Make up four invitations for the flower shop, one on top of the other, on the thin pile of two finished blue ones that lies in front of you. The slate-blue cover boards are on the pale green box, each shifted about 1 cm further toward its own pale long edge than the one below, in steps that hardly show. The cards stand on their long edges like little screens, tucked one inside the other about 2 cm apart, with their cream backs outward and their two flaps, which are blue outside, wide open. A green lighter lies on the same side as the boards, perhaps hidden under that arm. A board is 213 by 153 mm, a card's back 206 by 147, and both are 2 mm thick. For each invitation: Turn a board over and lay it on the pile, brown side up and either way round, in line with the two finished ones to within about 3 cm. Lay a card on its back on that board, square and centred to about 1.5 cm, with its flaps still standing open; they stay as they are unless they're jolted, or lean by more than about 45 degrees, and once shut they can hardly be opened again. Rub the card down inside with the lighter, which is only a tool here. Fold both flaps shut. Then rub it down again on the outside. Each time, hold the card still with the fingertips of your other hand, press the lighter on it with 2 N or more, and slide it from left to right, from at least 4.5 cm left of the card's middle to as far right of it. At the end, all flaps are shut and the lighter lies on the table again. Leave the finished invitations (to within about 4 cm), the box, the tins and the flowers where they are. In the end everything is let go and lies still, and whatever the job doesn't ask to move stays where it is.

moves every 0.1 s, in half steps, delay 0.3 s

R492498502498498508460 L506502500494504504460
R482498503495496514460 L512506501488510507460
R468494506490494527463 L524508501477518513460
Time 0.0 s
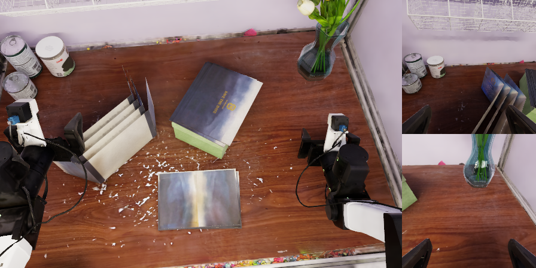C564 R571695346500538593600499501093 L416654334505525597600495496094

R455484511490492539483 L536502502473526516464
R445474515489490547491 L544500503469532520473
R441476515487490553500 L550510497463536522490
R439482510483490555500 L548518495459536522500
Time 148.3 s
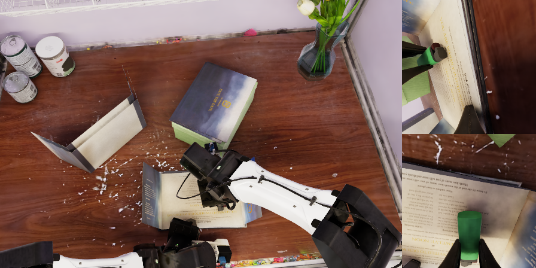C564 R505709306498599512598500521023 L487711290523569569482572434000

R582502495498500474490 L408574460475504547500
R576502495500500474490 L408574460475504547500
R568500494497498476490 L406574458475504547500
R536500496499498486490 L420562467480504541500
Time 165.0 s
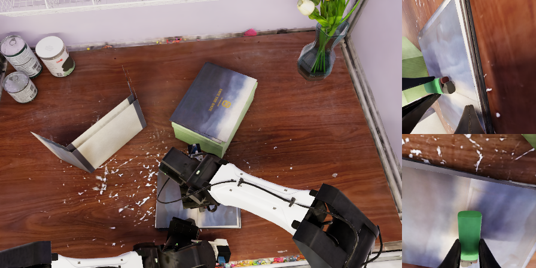C564 R493709305494599514598503519023 L486711290522570568479572434000

R592500497498498470490 L409566475483500547500
R590500497498498470490 L409566475485500547500
R590500497498498470490 L409566475485500547500
R590500497498500472490 L407568474483500547500
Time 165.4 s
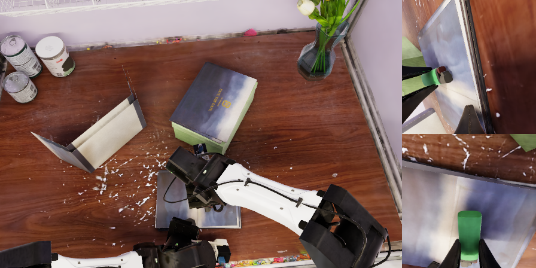C564 R497709305495599514598502519023 L486711290522570568479572434000

R590500497498500472490 L409566477485500547500
R590500497498500472490 L409566477485500547500
R588500497498500472490 L409566477485500547500
R586500497498500472490 L409566477485500545500
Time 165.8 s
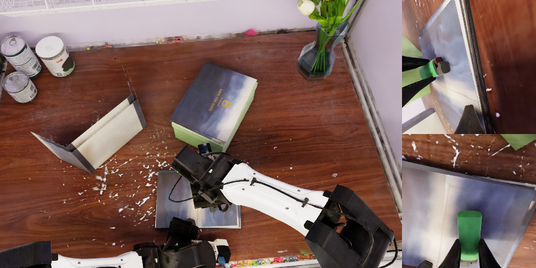C564 R500709305496599514598502520023 L486711290522570568479572434000

R586500497498500472490 L409566477485500545500
R586500497498500472490 L411564477485500545500
R582500497498500472490 L411564477485500545500
R576500497498500472490 L413564477485500545500
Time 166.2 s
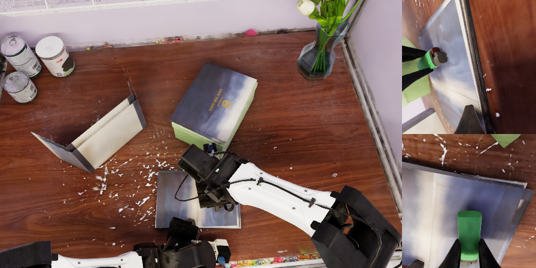C564 R503709305496599513598501520023 L486711290522570568479572434000

R546500499497498482490 L429552482488500537500
R526500500499500488490 L443542487490500529500
R510500503498500494490 L451536489492500526500
R500500504498500498490 L458532492495500522500
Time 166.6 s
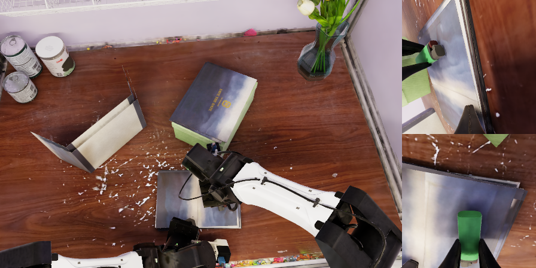C564 R505709306496599513598501520023 L486711290522570568479572434000

R496500506500500500490 L460530492495498520500
R496498506 L468524494497498518500
R498498508 L472520496497498514500
R498500508 L476518499499498512500
R498498508 L482514501499498510500
R498498508 L486510501500498508500
R498498508 L490508503502498504500
R498498508 L494504504
R500498506 L494506504
R500498504 L494506504
R498498504 L494506504
L494504504
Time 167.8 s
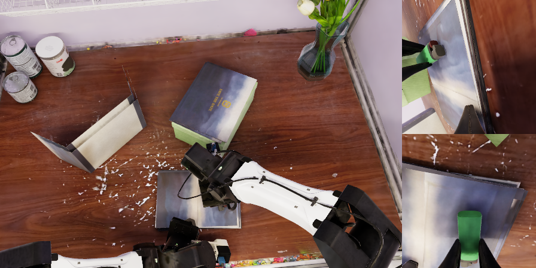C564 R505709306497599512598500520023 L486711290522570568479572434000

L494506504
L494506504
L494506504
L494506504
L494506504
L494506504
L494506504
L494504504
R504496496498498498490 L490510501500498506500
R509492490496498496490 L486516499498498508500
R507480490496490496490 L486516499498498508500
R503468490496484496490 L486516499498498508500
R475458488496482498490 L486516499498498508500
R453454485496482496490 L486516499498498508500
R455464481494486496490 L486516499498498508500
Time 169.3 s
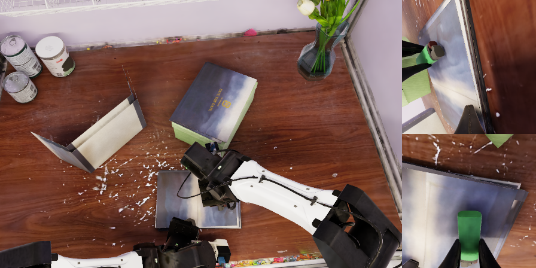C564 R504708306497599512598500521023 L486711290522570568479572434000

R448480471494494494490 L486516499498498508500
R450492467492504492490 L486516499498498508500
R440494470492510492490 L486516499498498508500
R432492472494514492490 L486516499498498508500
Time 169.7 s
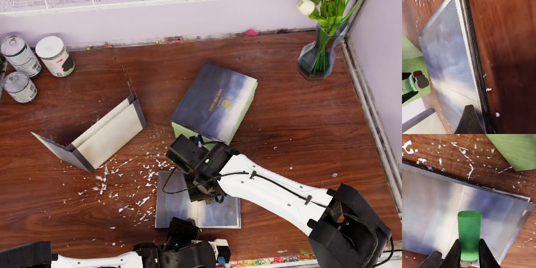C564 R495702308494599514596502528023 L486711290522570568479572434000

R435490474496518492490 L486516499498498508500
R447490475496518492490 L486516499498498508500
R467502478497516490490 L486516499498498508500
R485512481497514488490 L486516499498498508500
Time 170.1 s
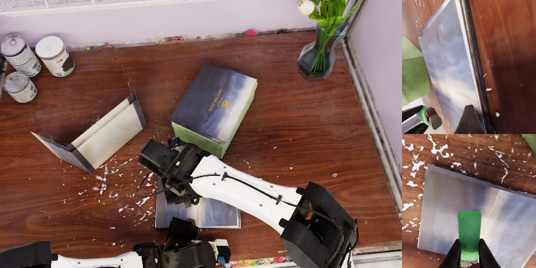C564 R481702306494599512596503527023 L486711290522570568479572434000

R503514484499512488490 L486516499498498508500
R511516487499508488490 L486516499498498508500
R517514489501506490490 L486516499498498508500
R515516491500504492490 L486516499498498508500
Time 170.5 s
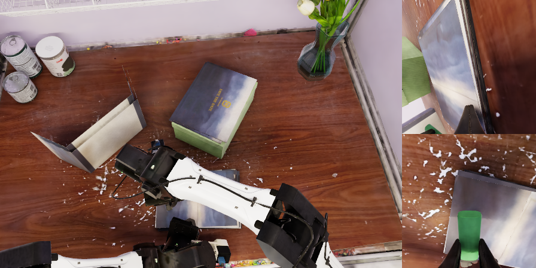C564 R472703304494599511598503521023 L486711290522570568479572434000

R514518493502502492490 L486516499498498508500
R517520491502502492490 L486516499498498508500
R514520493502502492490 L486516499498498508500
R510516497502502494490 L486516499498498508500
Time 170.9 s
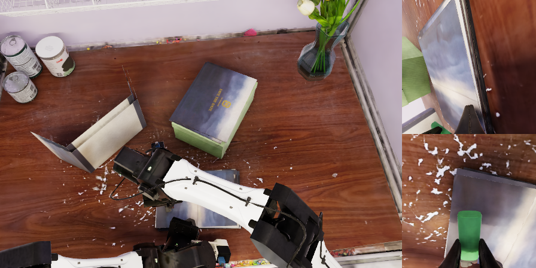C564 R471705304495599510598503519023 L486711290522570568479572434000

R504514500504502496490 L486516499498498508500
R502514500504502496490 L486516499498498508500
R506512498504502494490 L486516499498498508500
R510508497502502494490 L486516499498498508500
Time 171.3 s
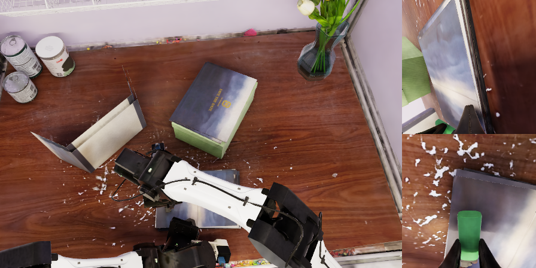C564 R471707304495599511598503519023 L486711290522570568479572434000

R514504495502502492490 L486516499498498508500
R514502493502502492490 L486516499498498508500
R514502493502502492490 L486516499498498508500
R514502493502502492490 L486516499498498508500
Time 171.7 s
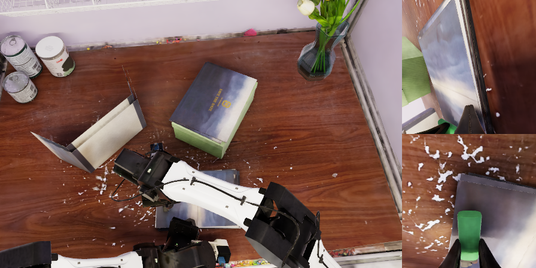C564 R470709305493599511598504519023 L486711290522570568479572434000

R514502493502502492490 L486516499498498508500
R514502493500500494490 L486516499498498508500
R512502493 L486516499498498508500
R512502493 L486516499498498508500
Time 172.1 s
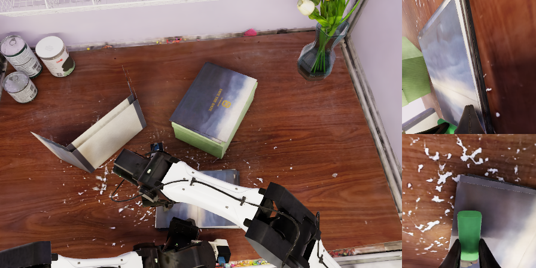C564 R470709305494599513598504518023 L486711290522570568479572434000

R512502493 L486516499498498508500
R514500499500500496490 L480522497497498512500
R516498505502500496490 L472528494495500516500
R524500503502500492490 L462534494495498520500
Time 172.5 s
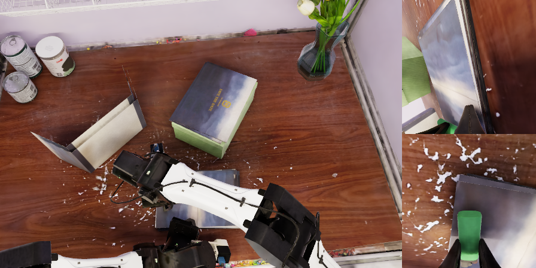C564 R470709305494599514598503518023 L486711290522570568479572434000

R532502502501500488490 L452538493494498526500
R540504502499500484490 L446540495494498528500
R550506501499500480490 L440542494494498530500
R556508499499500476490 L436544494494498532500
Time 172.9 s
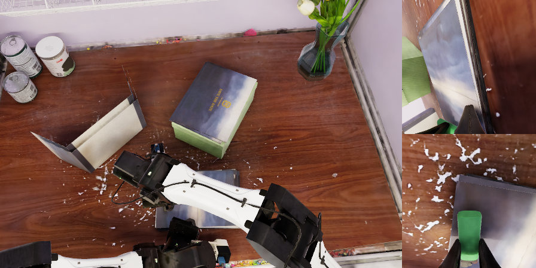C564 R470709305494599514598504518023 L486711290522570568479572434000

R564510498498500474490 L432546492494498536500
R570510496498500474490 L432546492494498536500
R576510497496498474490 L432546492494498534500
R580512497496498474490 L432544492494498534500
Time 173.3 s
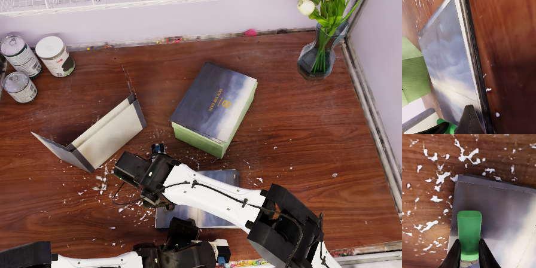C564 R470709305494599515598503517023 L486711290522570568479572434000

R578514497493498476490 L430544490494496536500
R578514499493498478490 L430544490494496536500
R580514499493500478490 L430542490494496536500
R578512499493500478490 L430544492494496536500
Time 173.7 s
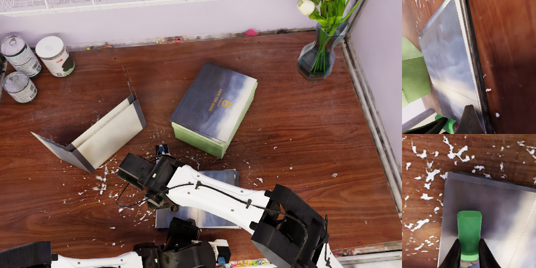C564 R474709305496599516598501517023 L487711290522570568479572434000

R578512499493498478490 L430544492494496534500
R578512501493498478490 L430542492494496534500
R580512501493498478490 L430542492494496534500
R578512501495500480490 L430542492494496534500
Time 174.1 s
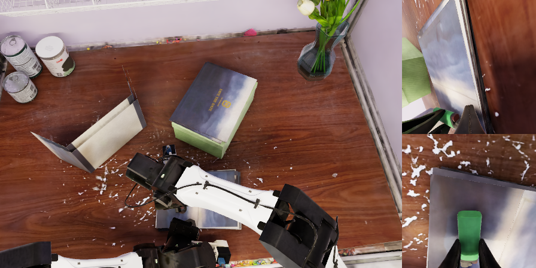C564 R478709304496599516599501517023 L486711290522570568478572434000

R578514501495500478490 L430542492494496534500
R578514501495498478490 L430542492494496534500
R576514501495498478490 L430542492494496534500
R580514501493498478490 L430542492494496534500
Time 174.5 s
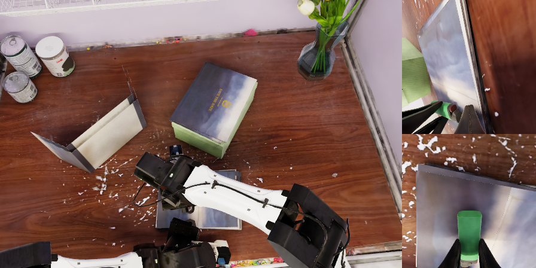C564 R482709304497599515598501517023 L486711290522570568478572434000

R582514501493500478490 L430542492494496534500
R582512501493500478490 L430542492496496534500
R582512499495500476490 L430542492496496534500
R588512499494498474490 L430542492496496534500
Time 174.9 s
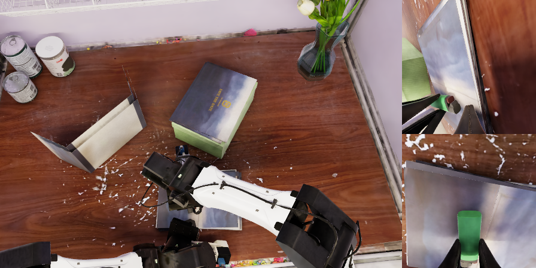C564 R486709304496599516598501518023 L486711290522570568478572434000

R596514500494498472490 L430542494496496534500
R600516500492500471490 L430544494496496534500
R590512497494498474490 L430544494494496534500
R584510495494498474490 L430544494494496534500
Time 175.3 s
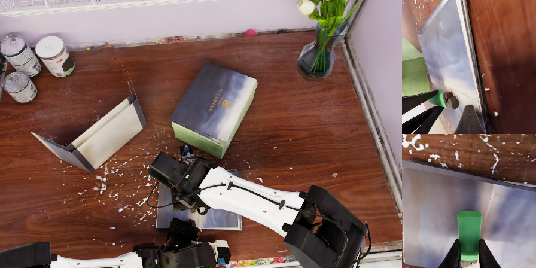C564 R488709304494599516598503517023 L486711290522570568478572434000

R582510495495498476490 L430542494494496534500
R582510495495498476490 L430542494494496534500
R580510497493498478490 L430542494494496534500
R576510497493498478490 L430542494494496534500
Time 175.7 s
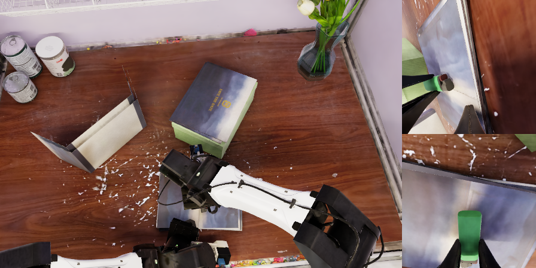C564 R494709304496599515598501517023 L487711290522570568478572434000

R574510498495498480490 L430542494494494534500
R576510497495498478490 L430542494494496534500
R578508497495498478490 L430542494496496534500
R578506497495498478490 L430542494494494534500
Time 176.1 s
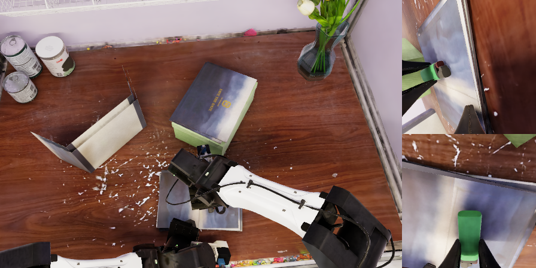C564 R499709304497599515598500517023 L486711290522570568478572434000

R576504497495498480490 L430542494494494534500
R576504497495498480490 L430542494494494534500
R572504496495498480490 L430542494496494534500
R560504498495498482490 L430542494494496534500
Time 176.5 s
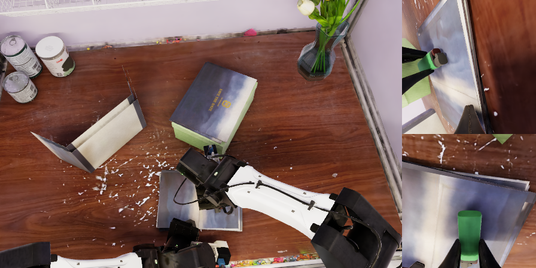C564 R504709304498599515598500517023 L486711290522570568478572434000

R552502497497498482490 L430542494494496534500
R530504500497498488490 L444534495496496528500
R516502501498498492490 L456528497497496522500
R506500502498498496490 L462524500499496518500
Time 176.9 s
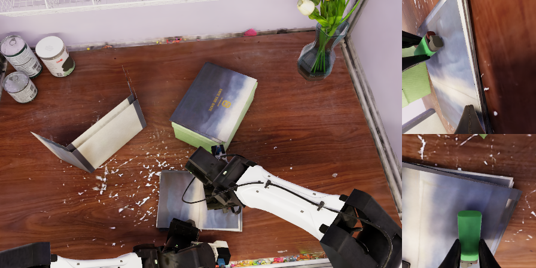C564 R508709304499599514598498517023 L486711290522570568478572434000

R500500504500498500490 L470520500499496516500
R500502506 L470520500499496514500
R496502506 L474516502499496512500
R492502508500498502490 L480514503499496510500
R489504509 L484510503500496508500
R485504511500500504490 L490506503502496504500
R483506511502500506490 L494504506
R483504511502500506490 L494504506
R483506511502500506490 L494504506
R483506511502500506490 L494504508
R483506511502500506490 L494504508
R500500500500500500490 L500500500500500500500
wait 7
R487496521510502507490 L502502496498500500500
R475492543517504511490 L504506492496502500500
R469490556521504513490 L506506492494496498500
R462488570525506514490 L509506490492490498500
R458488574525504514490 L508506492492484496500
R453488577525504514490 L508506492494480496500
R451488583525504514490 L506508492494478496500
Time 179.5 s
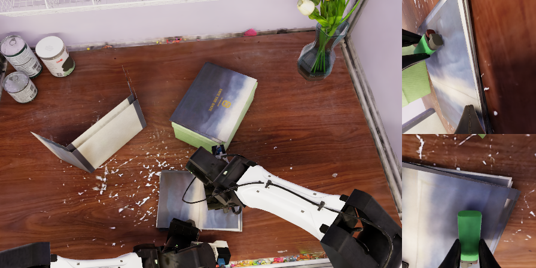C564 R508709304499599514598498517023 L486711290522570568478571433000

R451488587525506516490 L508508492494476496500
R453488583525506518490 L508508492494484494500
R455486577525506518490 L511508491494490494500
R458486572525506518490 L511508489494496494500
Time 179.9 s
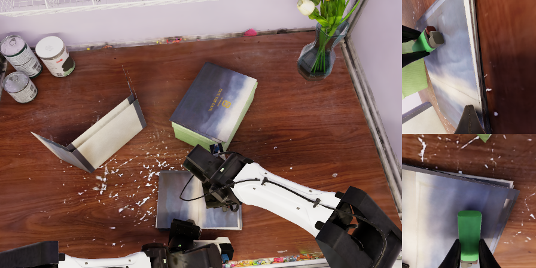C564 R507709305501599514598497518023 L486711290514571569485571431000

R460486570525506518490 L515506491494498494500
R467490556519504515490 L510504493496500496500
R471492546515504513490 L508504496498500498500
R476492541513502511490 L506502498500500498500
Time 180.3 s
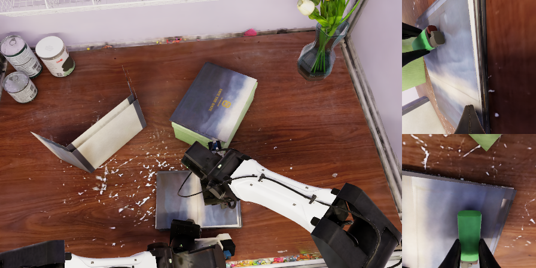C564 R507709307501599514598496518023 L486711290511571570490571430000

R478494535511502511490 L506502498
R480496529508502508490 L504500500502498500500
R482496525506502506490 L502500502
R487498519504500506490 L502500504
R489498513502500504490 L500498504504496500500
R489498511 L500498506
R489498511 L500498506
R489498513 L500498504
R489498513 L500500504
R487498513 L500500504
R489498513 L500500504
R489498513 L500500504
R489498511
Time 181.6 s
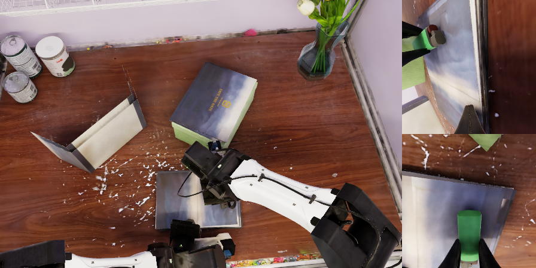C564 R507709307501599514598496518023 L486711290510571570491571430000

R491498512
R489498511
R489498511
R491498512
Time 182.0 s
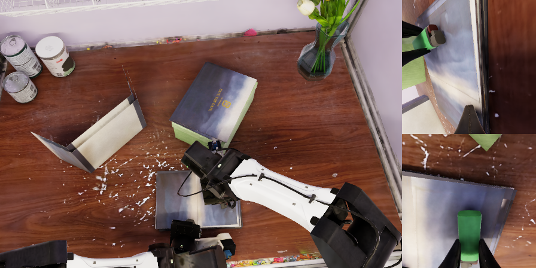C564 R507709307501599513598497518023 L486711290510570571491571430000

R491498512
R491498510
R498492504500500502490 L518484507506500492530
R506486494496498500490 L535468510511500483530
R509464490 L524448501509508483522
R511444485 L511444483501518484500
R531432482 L497420486499522482500
R553424477496498500490 L488400499503520480500
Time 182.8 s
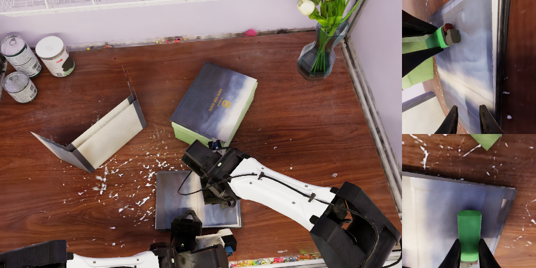C564 R507709307501599512598497518023 L486709292508566575493575435029

R572418476 L483392509505518478500
R562438474494496500490 L487420511505514484500
R572460466490494497490 L494434534503504482500
R580476461486492497490 L499442554499496478500
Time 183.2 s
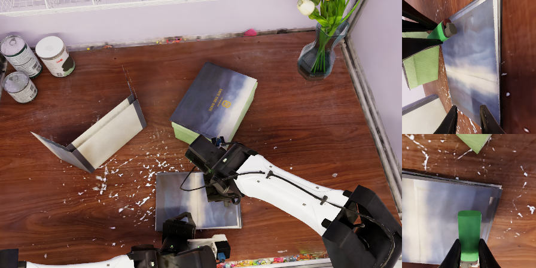C564 R510703308500599513598497517023 L484700289519567571492574433030

R593478459486492497490 L504432572498490470500
R596478464488492501490 L515412577500490462500
R592484461488490503490 L529398580503490454500
R589494459488488503490 L531398578505490454500
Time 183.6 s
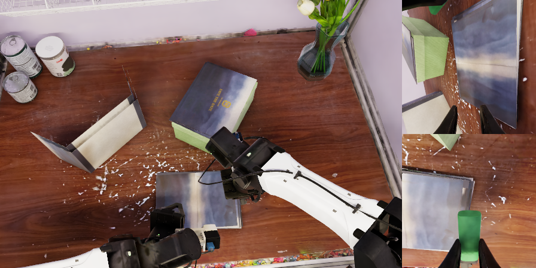C564 R520698307501599511599497517023 L478694294520569569495571430030

R584504461488486501490 L527402580505490454500
R580512463490486503490 L527404582505490454500
R574514466492486506490 L527406582505490456500
R566522474494488506490 L529410586503488456500
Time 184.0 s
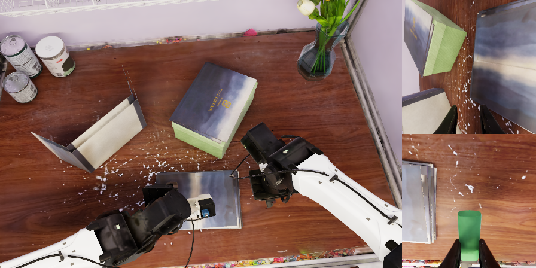C564 R536698305502600507599497516023 L477688305521571567512567426030

R555526481498486508490 L529412590503486454500
R539524484498486508490 L525418582505486456500
R521524487502488508490 L525424584505486456500
R504522494504488508490 L527424590505484454500
